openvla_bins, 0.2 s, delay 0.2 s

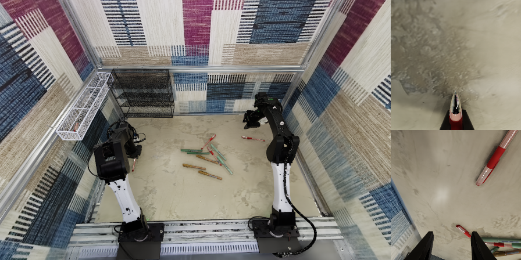R 309 -33 1018, -28 39 88, 8 92 -39, 41. L -359 164 994, -1 61 79, 100 -1 2, 9. Camera 888, -1 -63 -78

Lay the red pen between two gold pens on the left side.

141 139 134 122 135 133 116 128 128 128 128 128 128 0
